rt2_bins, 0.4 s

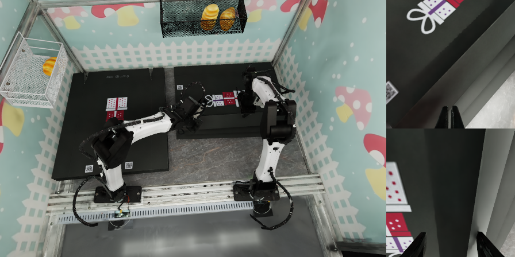R 392 -281 69, 0 2 -100, -100 -7 0, 55. L 322 -44 87, 42 -41 -81, -70 -72 0, 0. Camera -166 -7 965, 46 -2 -89, -2 -100 1

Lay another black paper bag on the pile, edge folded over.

0 131 128 113 128 124 128 102 137 129 104 137 136 127 254
